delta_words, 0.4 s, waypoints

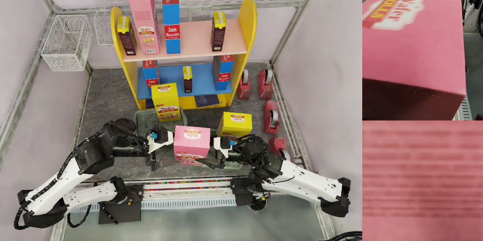R 53 688 241, -100 -1 8, 8 -3 100, 61. L -33 624 228, 92 38 12, 10 6 -99, 87. Camera 992, -1 88 47, 100 2 0

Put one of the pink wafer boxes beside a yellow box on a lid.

R left 4 down 4 near 15 ccw 5 tipright 1 close 12 L right 1 near 1 open 1
